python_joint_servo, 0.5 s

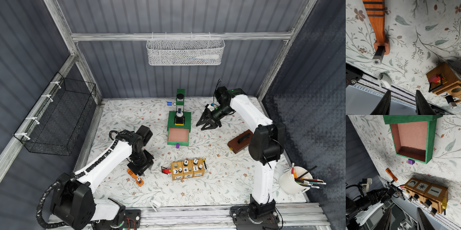R joints 13 121 112 -80 -46 23, 370 -93 182, -16 70 -69, -22 -71 -67, 35. L joints -27 79 60 -73 11 -72, 172 178 117, -13 -17 -98, 71 -71 3, 32. Camera -122 54 880, 63 -1 -77, -2 -100 -1
right.servo_j([0.233, 2.104, 1.955, -1.394, -0.796, 0.410])
right.gripper.move(0.035)
left.servo_j([-0.477, 1.378, 1.049, -1.271, 0.199, -1.258])
left.gripper.move(0.032)

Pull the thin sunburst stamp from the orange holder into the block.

left.servo_j([-0.350, 1.320, 0.953, -1.276, 0.156, -1.123])
left.gripper.move(0.033)
